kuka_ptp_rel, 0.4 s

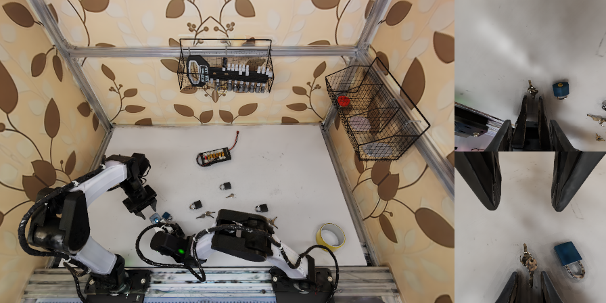R joints 79 129 65 27 31 21, 179 195 13, 63 58 -51, 68 -74 0, 21. L joints -11 91 60 -69 11 -53, 215 232 80, -21 -16 -97, 68 -73 -3, 36. Camera -156 -61 892, 63 0 -78, -1 -100 -1

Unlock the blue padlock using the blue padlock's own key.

R: PTP_REL {A1 0.06, A2 -0.35, A3 -0.79, A4 1.26, A5 -0.21, A6 -0.37}
R: GRIP(0.0)
L: GRIP(36.3)
